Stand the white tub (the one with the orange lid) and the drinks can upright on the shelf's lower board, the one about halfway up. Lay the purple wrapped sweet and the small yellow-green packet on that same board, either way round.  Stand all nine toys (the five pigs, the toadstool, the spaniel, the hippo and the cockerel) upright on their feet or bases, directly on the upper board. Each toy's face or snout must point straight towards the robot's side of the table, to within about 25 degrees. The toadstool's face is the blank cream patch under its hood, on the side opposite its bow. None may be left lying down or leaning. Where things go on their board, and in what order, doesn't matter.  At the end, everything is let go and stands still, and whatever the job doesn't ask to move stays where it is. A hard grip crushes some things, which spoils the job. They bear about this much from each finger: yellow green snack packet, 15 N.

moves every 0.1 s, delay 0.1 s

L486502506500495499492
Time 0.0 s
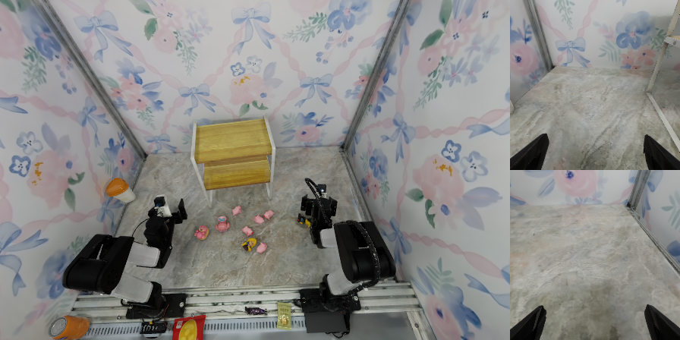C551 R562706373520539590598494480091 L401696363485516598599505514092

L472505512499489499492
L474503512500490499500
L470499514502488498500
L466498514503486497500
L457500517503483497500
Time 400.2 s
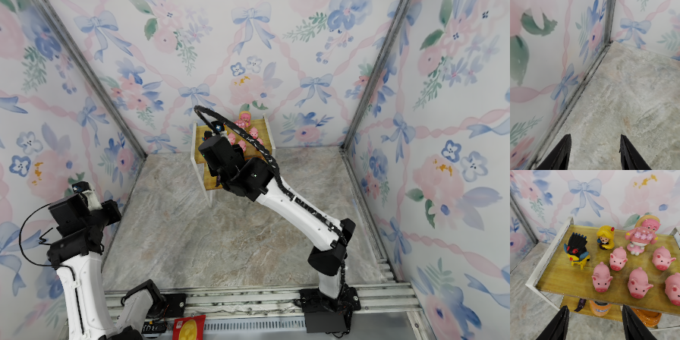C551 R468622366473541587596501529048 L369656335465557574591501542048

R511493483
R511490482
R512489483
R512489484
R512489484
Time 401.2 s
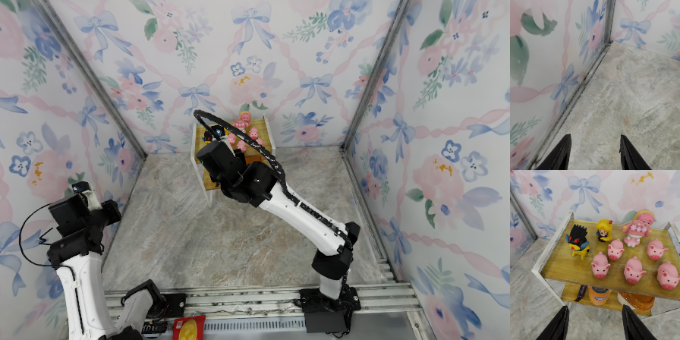C551 R470621360474542587596500529048 L369656335465557574591501542048

R509490493501502503500
R508490494501502503500
R505493496
R502497498
hold
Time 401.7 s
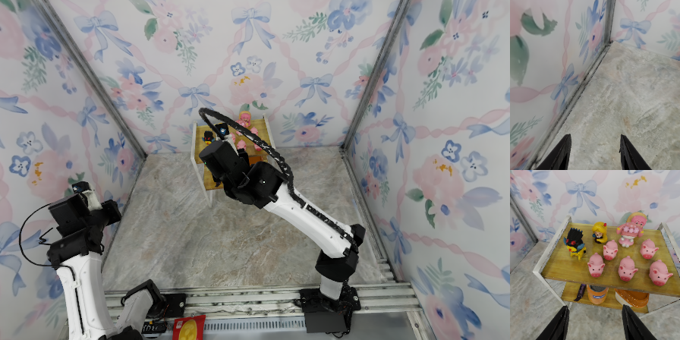C551 R473618358475541588596502527048 L369656335465557574591501542048

R498502500
R498502501
R498502501
R498501501
R498501501
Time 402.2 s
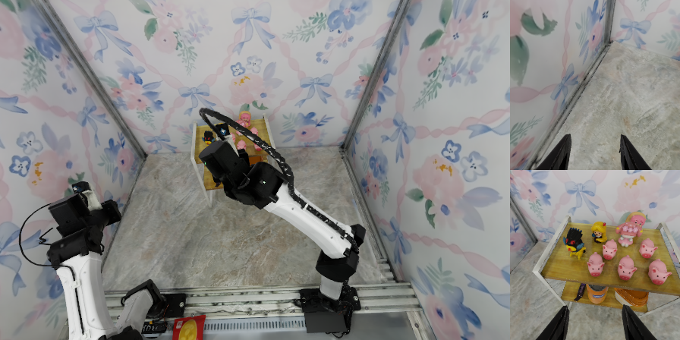C551 R473618358475541588596502527048 L369656335465557574591501542048

R498501501
R498502501
R498502501
R498502501
R498502501
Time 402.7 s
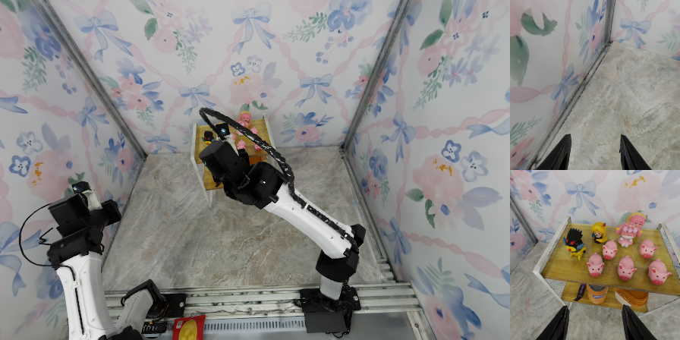C551 R473618358475541588596502527048 L369656335465557574591501542048

R498502501
R499502501
R499502501
hold
hold
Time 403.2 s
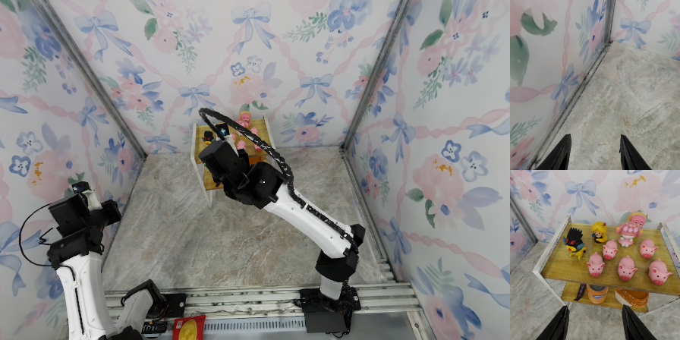C551 R473618358475541588596502527048 L369656335465557574591501542048

done
